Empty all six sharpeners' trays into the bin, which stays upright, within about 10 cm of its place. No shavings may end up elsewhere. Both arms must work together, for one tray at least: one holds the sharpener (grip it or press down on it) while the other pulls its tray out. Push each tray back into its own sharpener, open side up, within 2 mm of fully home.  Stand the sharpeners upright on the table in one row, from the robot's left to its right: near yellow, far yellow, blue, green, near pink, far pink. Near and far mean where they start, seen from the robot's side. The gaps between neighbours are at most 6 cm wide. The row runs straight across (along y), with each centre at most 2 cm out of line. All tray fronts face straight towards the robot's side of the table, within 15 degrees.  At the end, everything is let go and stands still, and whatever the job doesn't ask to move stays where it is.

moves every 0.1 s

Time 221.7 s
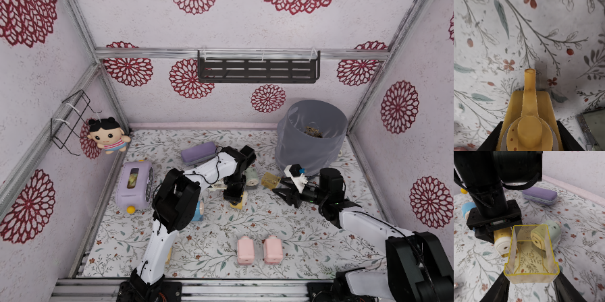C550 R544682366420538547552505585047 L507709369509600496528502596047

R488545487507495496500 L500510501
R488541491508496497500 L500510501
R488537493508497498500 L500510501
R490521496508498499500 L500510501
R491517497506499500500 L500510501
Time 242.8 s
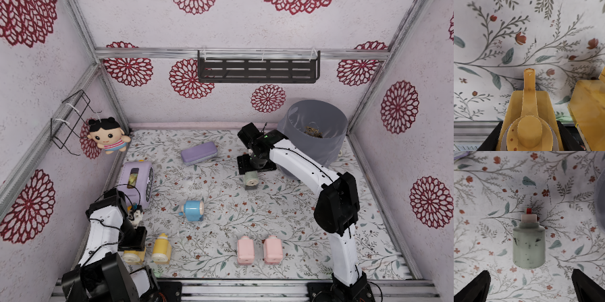C550 R525684387494595530599501516087 L423705317499600490600500497047

L500498502
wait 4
L500503501
L499505501
L499508501
L500510501
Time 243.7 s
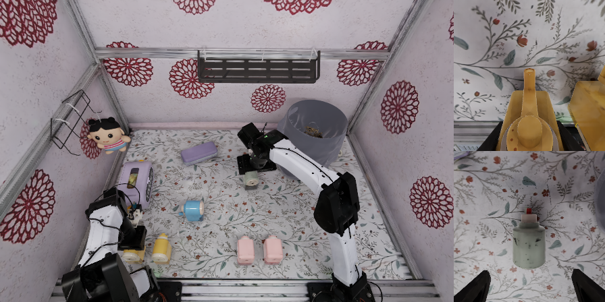C550 R525684387494595530599501516087 L423704318499600491600501497047

L500511500
L501513498
L502513497
L502513497
L502511497498500499518
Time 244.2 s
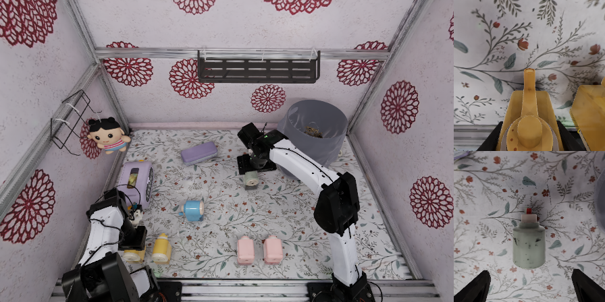C550 R525684387494595530599501516087 L423706318499600492600501497049

L501510497498500499518
L501509497498500499513
L502509497
L502508497
L502508497
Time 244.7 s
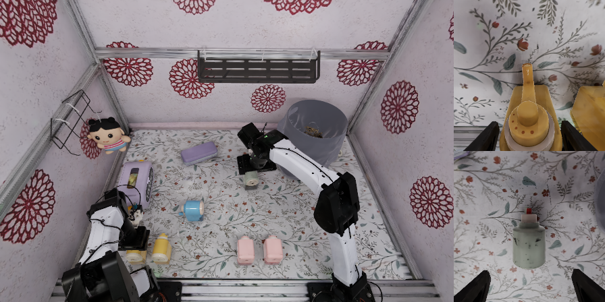C550 R525684387494595530599501516087 L423707318499600492600501497064

L503498495497500499500
L503486493497500498500
L502475494
L501466497
L503463500500498500500
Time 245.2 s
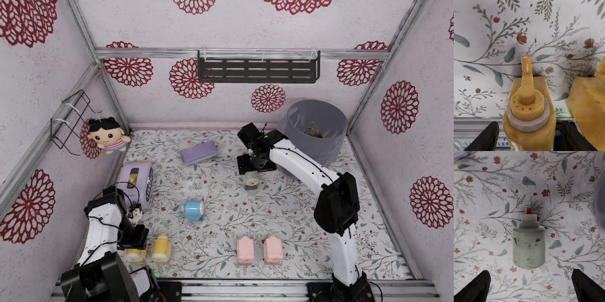C550 R525684387494595530599501516087 L423701318500599490600500497064

L506464498500495499500
L516469502499490499524
L525473506500485498524
L535480512500480498512
L540486515500475497500
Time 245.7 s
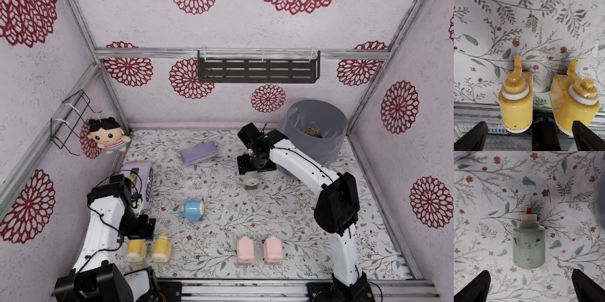C550 R525684387494595530599501516087 L429692322499600491600501506088

L536491514500475497500
L537492515500474496500
L538491517501473497500
L540491520502475497500
L542491522502474496500
